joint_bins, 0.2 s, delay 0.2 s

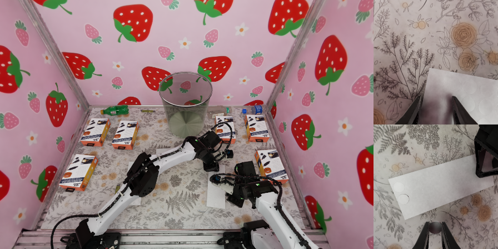R joints 9 52 28 -46 -12 -53, 175 -239 67, 29 27 -92, 88 -44 15, 18. L joints -53 153 135 -47 17 31, 326 -207 17, 2 -50 -87, -100 -4 0, 42. Camera -116 -57 885, 63 0 -77, -1 -100 0

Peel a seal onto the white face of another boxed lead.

93 162 158 127 129 128 34 128 128 128 128 128 128 114
